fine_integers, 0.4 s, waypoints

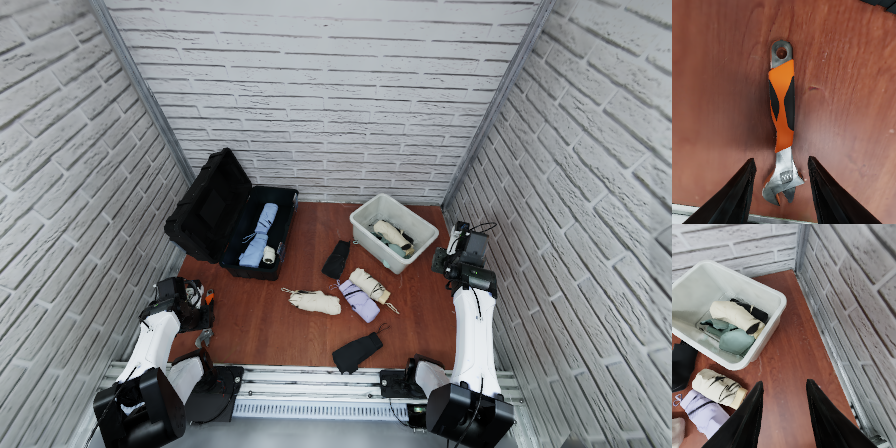R 296 -392 250, 66 -19 -73, -27 -96 1, 45. L 163 366 43, 26 5 -96, 19 -98 0, 52. Camera -120 -50 915, 63 -1 -78, 2 -100 3
29624,-39185,25002,28016,-3748,11106,4502,16286,36584,4338,-30764,-2967,-4145,5228

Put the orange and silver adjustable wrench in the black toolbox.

29624,-39181,25018,28018,-3734,11104,4552,18495,37157,1889,-30538,-2707,-5148,5193
